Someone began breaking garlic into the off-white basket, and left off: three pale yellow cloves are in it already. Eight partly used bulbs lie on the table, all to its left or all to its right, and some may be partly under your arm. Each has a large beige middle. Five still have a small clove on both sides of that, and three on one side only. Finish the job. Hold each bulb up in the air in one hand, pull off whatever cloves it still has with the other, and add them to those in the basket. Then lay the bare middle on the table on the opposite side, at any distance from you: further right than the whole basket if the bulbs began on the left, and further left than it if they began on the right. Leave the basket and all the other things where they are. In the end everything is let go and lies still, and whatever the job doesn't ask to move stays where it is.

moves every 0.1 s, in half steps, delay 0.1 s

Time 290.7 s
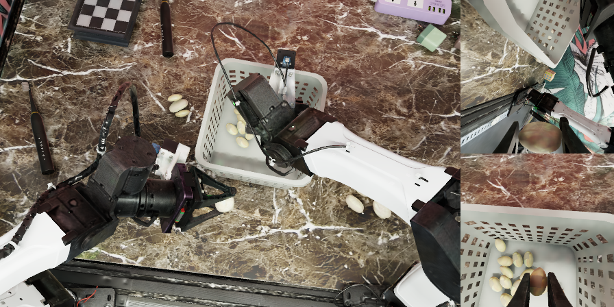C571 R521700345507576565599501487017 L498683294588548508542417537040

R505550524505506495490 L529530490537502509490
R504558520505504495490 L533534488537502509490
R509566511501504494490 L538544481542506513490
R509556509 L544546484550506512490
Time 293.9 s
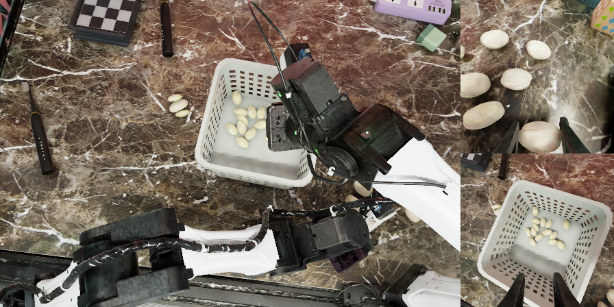C571 R520673326475583549596518519029 L562713288573565521541483410040

R495482493 L505512507508496501490
R496490497 L503518508508494503490
R496500499 L501518506506494503490
R498504498 L503514506506494503490
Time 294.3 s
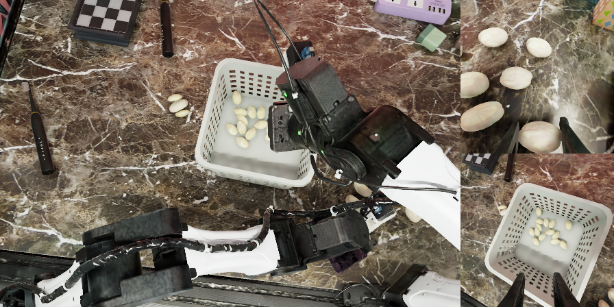C571 R520670325472582550596520521029 L562716288572566521541485410040

L503508506506494501515
L505504505506494499515
L503504506506494499514
L503504506506494501500
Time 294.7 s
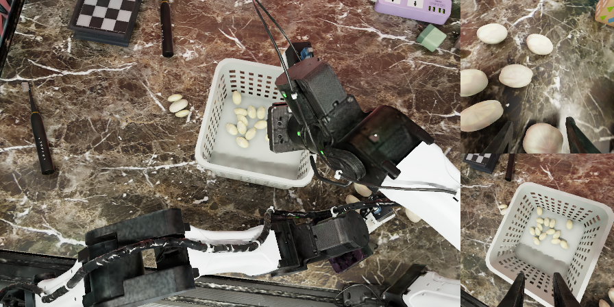C571 R519670325472582549596520521029 L562716288572566521541485410054

L503504506506494501500
L503504508506494501500
L501504506506496501500
L501504506
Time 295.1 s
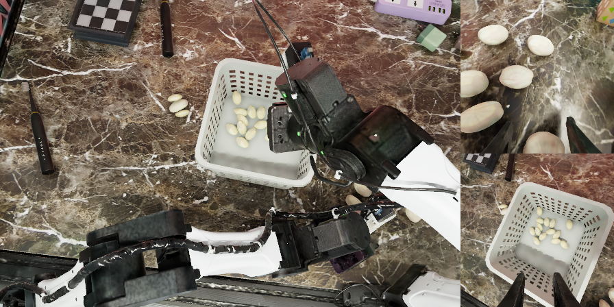C571 R519670325472582549596520521029 L562716288571566523542487410054

L500500504
hold
hold
hold
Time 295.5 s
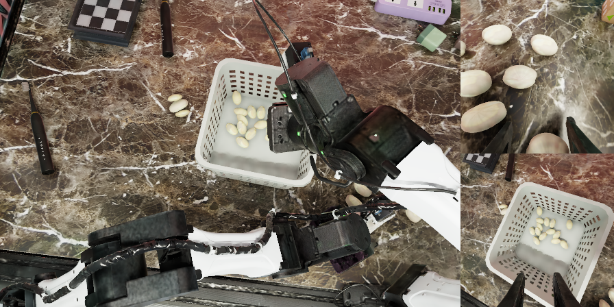C571 R519670325472582549596520521029 L562717289571566525543488410054

hold
L496468499496500499500
L488438501494500499500
L462426501488498498500
L439412499483498494500
L423410497481498490500
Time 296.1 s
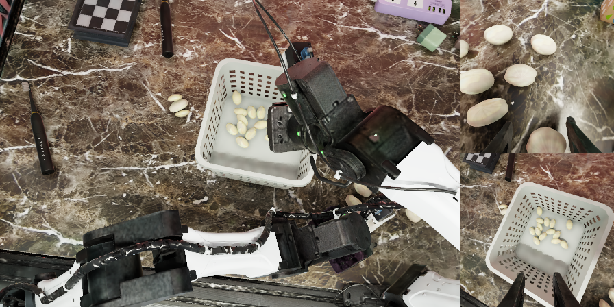C571 R519670325472582549596520521029 L560713288570567524543487410054

L405442500479496495500
L399474498478496499500
L394494493476496499500
L427494493480498499500
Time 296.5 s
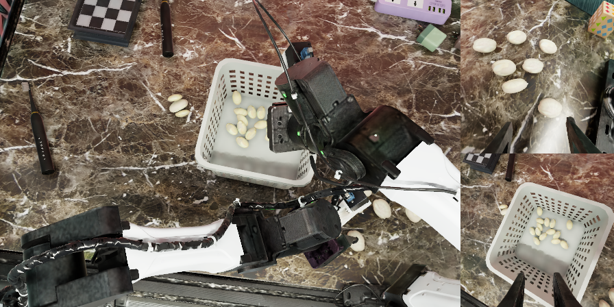C571 R519670325472582549596521521029 L547705289572566521544480413054

L431484493481498494478
L431478493481498490478
L408482491479498493488
L433480496483498492500
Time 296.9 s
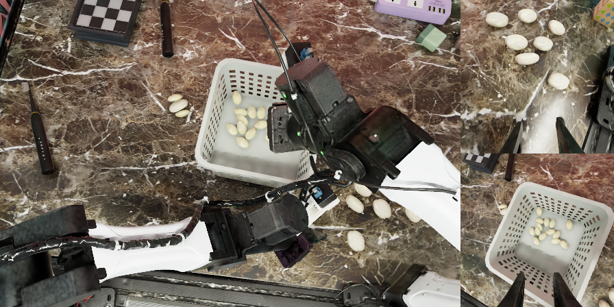C571 R519670325472582549596520521029 L535706288571568517546473415033

L435478496483498490500
L429484495481500492500
L406490494479498495500
L431488495483500494500
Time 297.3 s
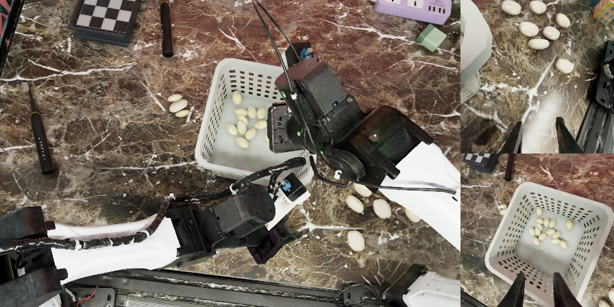C571 R519670325472582549596520521029 L525705289572568514547467418033

L431490497481500494500
L423496499479502497500
L404502504478500499500
L427500497482502500500
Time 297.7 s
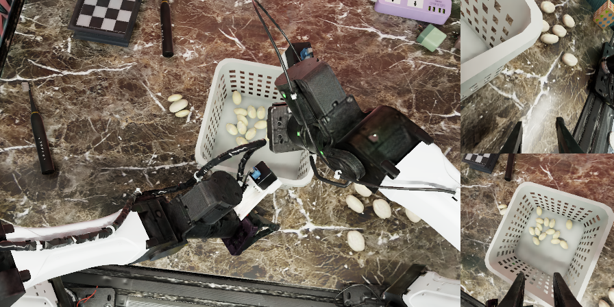C571 R519670325472582549596520521029 L514703292574566512548460422033

L431500497482506500500
L426504503480508500500
L409508511476506501500
L429506499480506500500
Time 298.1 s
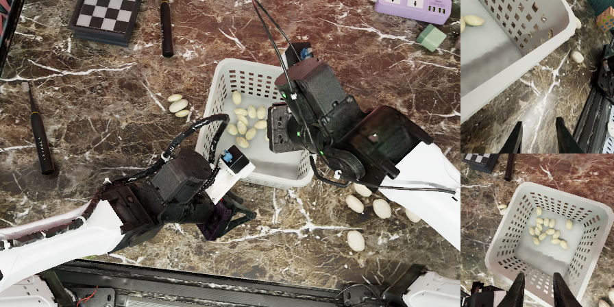C571 R519670325472582549596520521029 L504702298575566510550454426033

L435506492478510501500
L433506494478510501500
L419502512476508499500
L440496503480508499500
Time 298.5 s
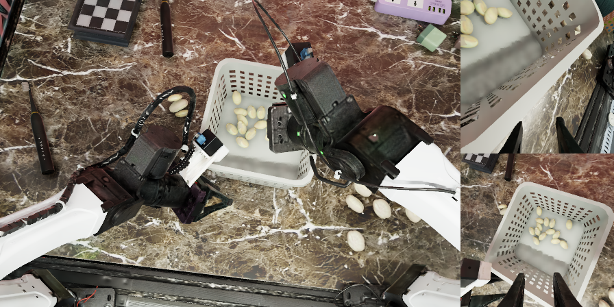C571 R519670325472582549596520521029 L494703303574567506552449431033

L450490504479510497500
L448494506477512497500
L432498519473508495500
L446498505477508497500
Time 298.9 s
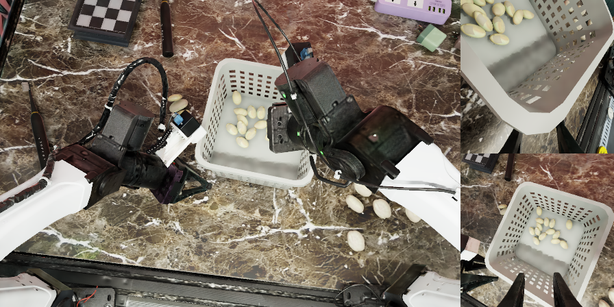C571 R519670325472582549596520521029 L485703311574567503552446434033

L456496501477510495500
L461494507475510495500
L451492528473506493500
L459492513477504493500
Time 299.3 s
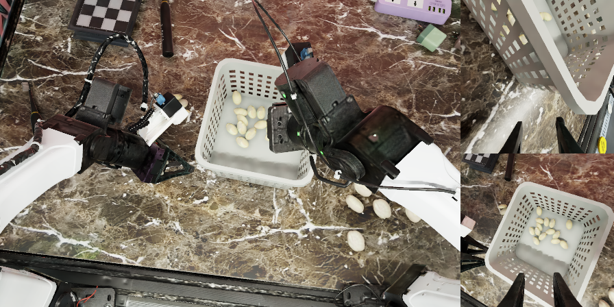C571 R519670325472582549596520521029 L477703319573568498553442438033

L471492510475506493500
L478490515471506494500
L475490539469504492500
L476490521475500493500
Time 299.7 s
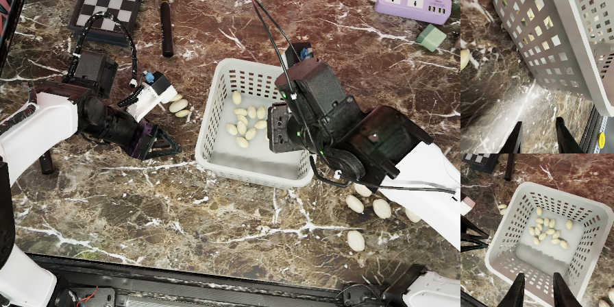C571 R519670325472582549596520521029 L472704329573568494553439441033

L480490515473500493500
L488488520469502492500
L490488546467500492500
L489490524471498492500
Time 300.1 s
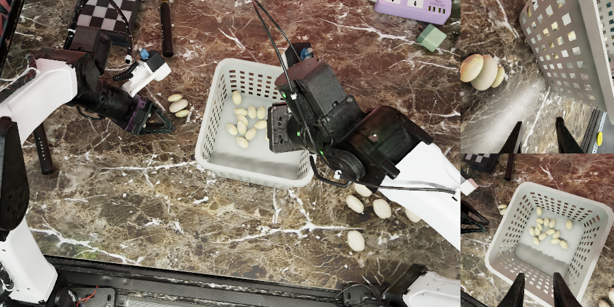C571 R519670325472582549596520521029 L469704340572568490553436444033

L488488516469496494500
L488484518465498494500
L489484542467496492500
L489490522469496492500
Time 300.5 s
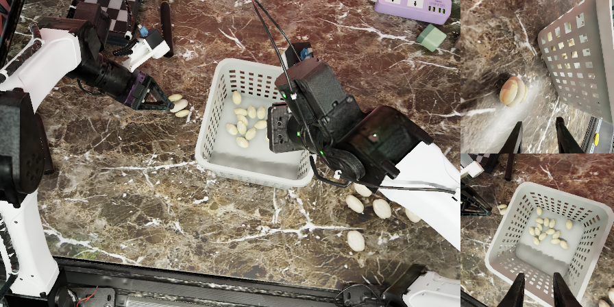C571 R519670325472582549596520521029 L467705351572568487554433448033

L488490501465496494500
L491484495463496495500
L495482505467496494500
L492486499467496494500
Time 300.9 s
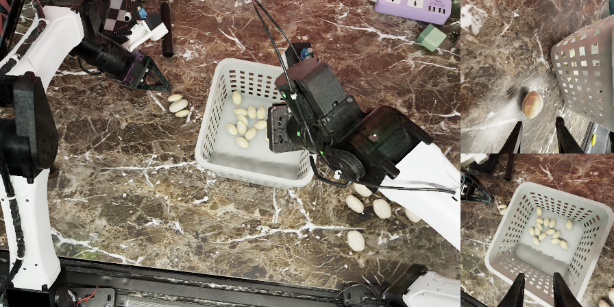C571 R519670325472582549596520521029 L466706360572568484555431452033

L490486487467494494500
L497492474469496494500
L502496466473496493500
L508498465477496493500
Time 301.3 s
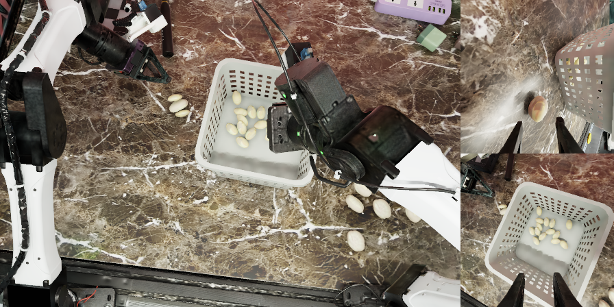C571 R519670325472582549596520521029 L465706363571567481555429456033

L510502468479496493500
L512506468479496493500
L512504470481494492500
L510500470481494492500
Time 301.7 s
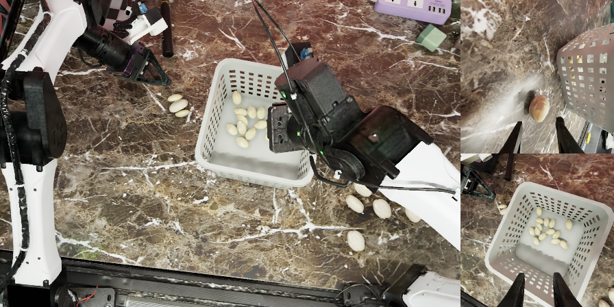C571 R519670325472582549596520521029 L465708362571567480555429457033

L511494472481496492500
L509484477483496492500
L507484477483496492500
L507484477485496492500
L507484477483496492500
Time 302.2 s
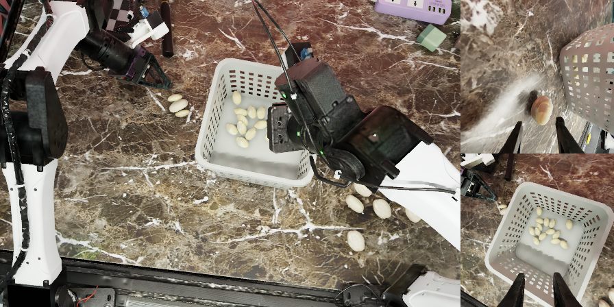C571 R519670325472582549596520521029 L466710361571567480556428459033

L507484477485496492500
L505488479487498496500
L502492486490498497500
L501494492
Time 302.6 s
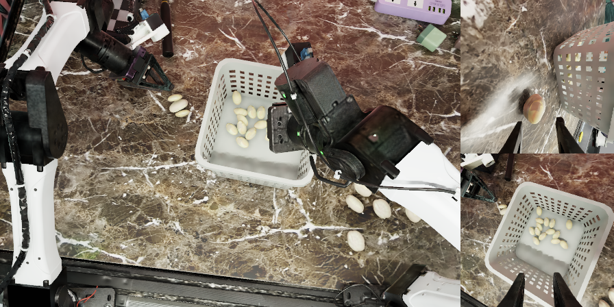C571 R519670325472582549596520521029 L467708359574564477554424463033

L500496496
hold
hold
hold
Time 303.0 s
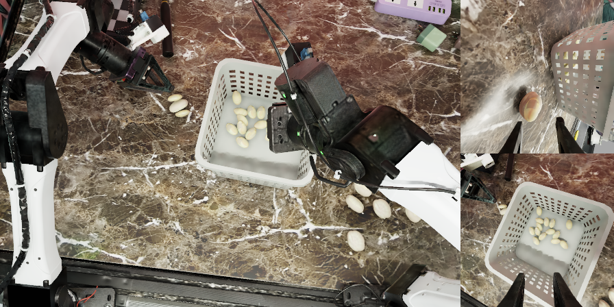C571 R519670325472582549596520521029 L467708358574562476554423466033

L506510499500502500500
L512518497
L518526496498504498500
L518528496
L516528502500504498500
L512532502
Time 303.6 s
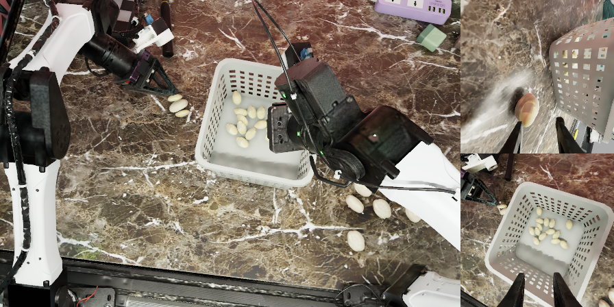C571 R519670325472582549596520521029 L469709357574562474553422465033

L510538503498502498500
L510538503
L510538503
L508532503
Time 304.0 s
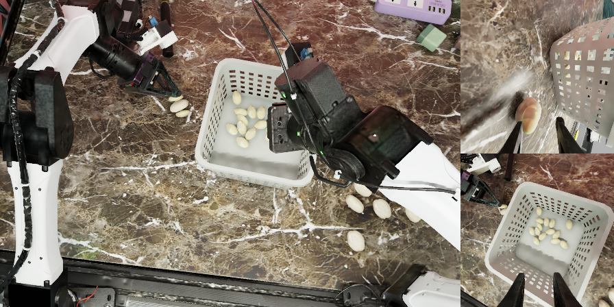C571 R519670325472582549596520521029 L470711357574561473552422465033

L506528503
L504526503
L502526502
L502526502
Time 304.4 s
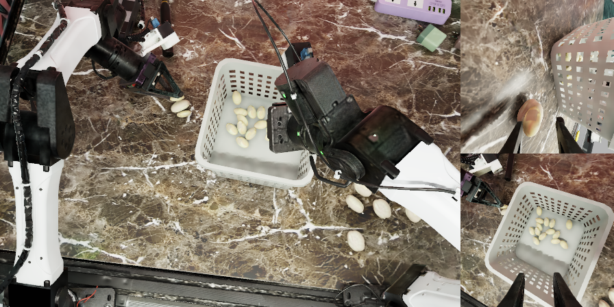C571 R519670325472582549596520521029 L471711357574561473552422465033

L502524502
L502520502
L502514502
L500504502
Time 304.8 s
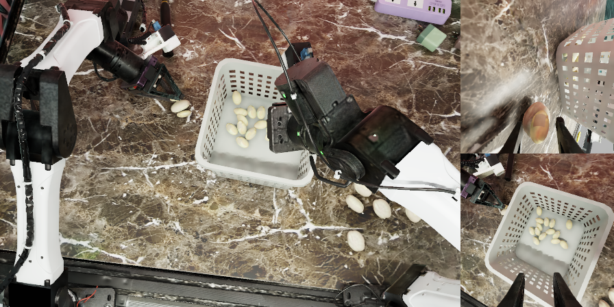C571 R519670325472582549596520521029 L471714357574561472552422466033

hold
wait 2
L502500502
L504500501
L504500501500502500467
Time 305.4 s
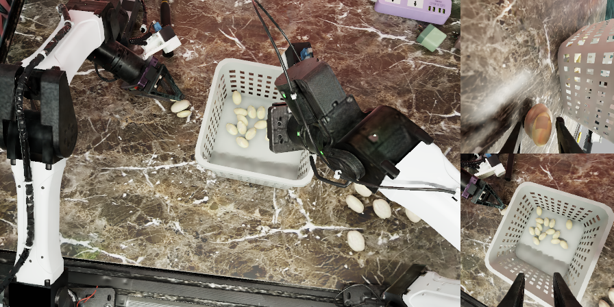C571 R519670325472582549596520521029 L471715357574561472552422466033

L504500501500502500467
L500502502500502500484
L500500502500502502483
L498500502500502502483
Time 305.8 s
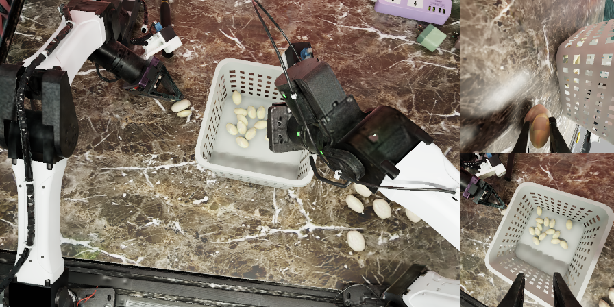C571 R519670325472582549596520521029 L472715357575560472551421466018

R515504494508488499528 L500470502504498501490
R529506488518476498528 L500440500506496501490
R529502488518478500514 L500440498506496501490
R526484495523476503500 L507414493512490501490
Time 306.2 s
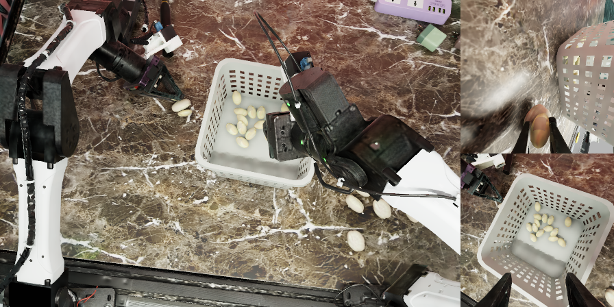C571 R522674323472583549595517526056 L472714357575560472551421467018

R518476500527474507500 L515392488516486500490
R522486497527470505500 L523378489520484500490
R523490493529470502500 L535376494526482499490
R522486495531468502500 L543388491526480499490
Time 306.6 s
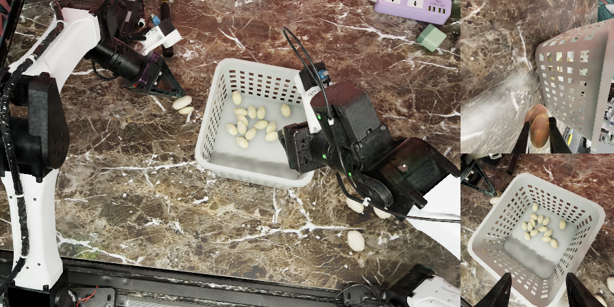C571 R528675322466577553592515537056 L474703354575562478554422467018

R519484494531468502500 L546402482522478499490
R520484496531468502500 L554412483524478499490
R519484494532468502500 L559420487526476499490
R519486492532468502500 L563424488526476499490
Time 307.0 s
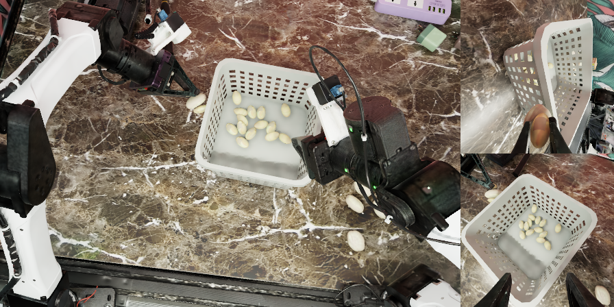C571 R533676320460571558587509549056 L483691347576563487557425466018

R517486490534466500500 L567430490528474497490
R517484490534466500500 L573432491530474494490
R515484490534466500500 L575434491530474494490
R517486490534468500500 L578436492532472494490
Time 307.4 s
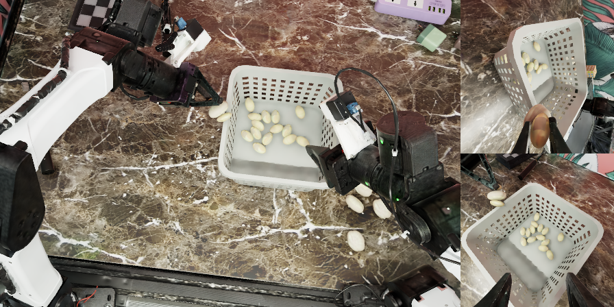C571 R538677319454564561581501559056 L494686340576565497560428465018

R515486488536468500500 L576440497532470494490
R514486486536468500500 L574442497532470494490
R514484484538466499500 L575440501533468492490
R512484484538466499500 L573442501533468490490
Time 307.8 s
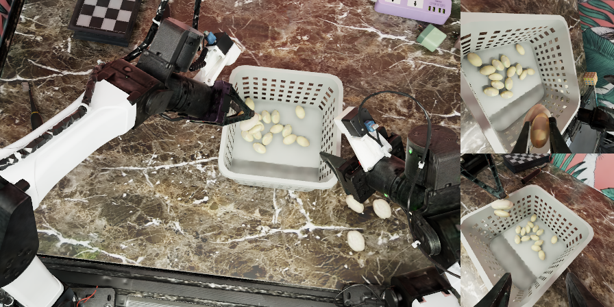C571 R544679318449557565575492566056 L507683333574567506564432464018

R512486482538466499500 L572440499533466490490
R510486481538466497500 L572440499533466488490
R509486479540466497500 L572440499535466488490
R509486479540466497500 L572442499534466486490
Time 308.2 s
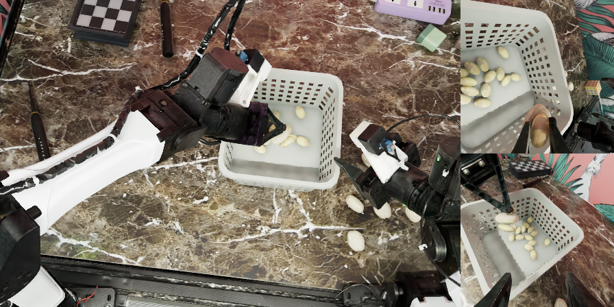C571 R550679317443547568568479571056 L522683325571567519569437463018

R509488477540468497500 L571446501532466484490
R507486477538470497500 L565454506530466484490
R503486477536470498500 L556462513528468484490
R500486480532472498500 L547468520525470487490
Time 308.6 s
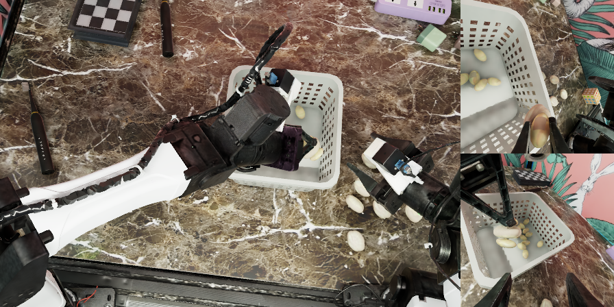C571 R554680315440538570562468571056 L532681319571565529571440462018

R494486483524476499500 L532462528520474485490
R482490488516478502500 L530452529520476483490
R477492493510480503500 L530444529522476481490
R475496497506484503500 L533442526522478481490
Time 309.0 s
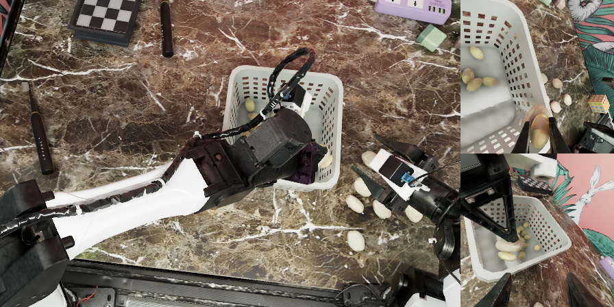C571 R555679315435533569556460572056 L537684317566565538575444465018

R478496499504486503500 L533446520522480481490
R480496499504488503500 L529448523520482481490
R484496500503490506500 L525448525518482482490
R484496500501490506500 L525448523518482482490
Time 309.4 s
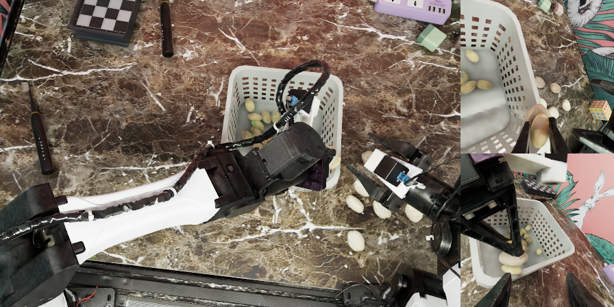C571 R553679315432532566553459574056 L540684316565563542576445465018

R484496500499492506500 L525448521518484482490
R487494496501492506500 L521448522516486482490
R491492495500494504500 L515448524514488482490
R493494495500496504500 L512448529512488482490
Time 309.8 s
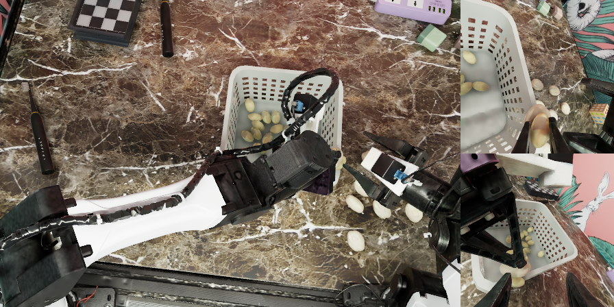C571 R551680316430532564551460576056 L542684315564562545576446465018

R493494495500496504500 L511446527512488482490
R493494495500496504500 L511446527512488482490
R493494495 L511448525512490482490
R493494495 L511454521510492485490
